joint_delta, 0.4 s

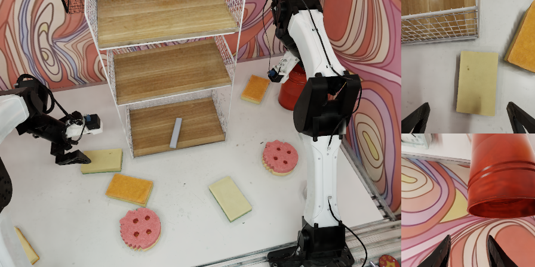R joints -7 135 143 -86 41 -109, 464 -470 214, 7 -67 -74, 99 13 -1, 43. L joints -2 119 93 -59 29 92, 412 207 84, 6 -48 -87, -99 6 -10, 95. Camera -123 -9 789, 58 -12 -81, -22 -98 -1

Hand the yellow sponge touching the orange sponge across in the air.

R500500500500500500499 L504563583389490557501
